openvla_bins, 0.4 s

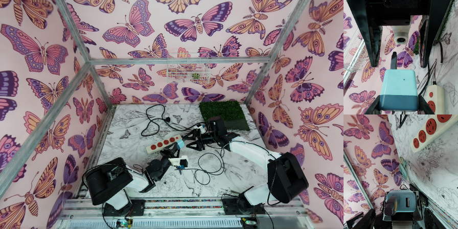R 81 149 775, -92 22 32, 36 77 52, 61. L 26 175 780, 55 -65 53, 38 76 53, 40. Camera 871, 0 -66 -75

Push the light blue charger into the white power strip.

119 130 130 129 127 127 167 128 128 128 128 128 128 0
